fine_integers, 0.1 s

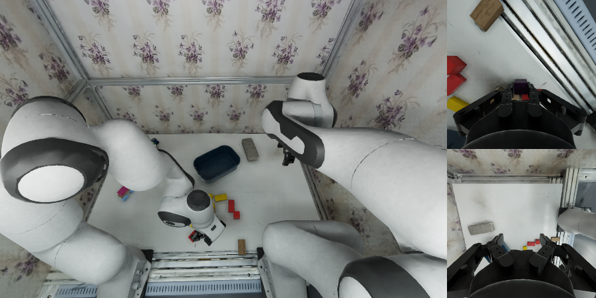R 328 -314 309, -3 -2 -100, -100 1 3, 85. L 122 2 30, 0 0 -100, -73 68 0, 28. Camera -124 -66 895, 64 -2 -77, -2 -100 1
32850,-31385,30910,21898,-22086,-82,8497,12247,209,2958,-12574,28774,49,2809

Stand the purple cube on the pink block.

32849,-31386,30910,21897,-22086,-83,8500,12041,-3,4113,-12590,28783,34,1
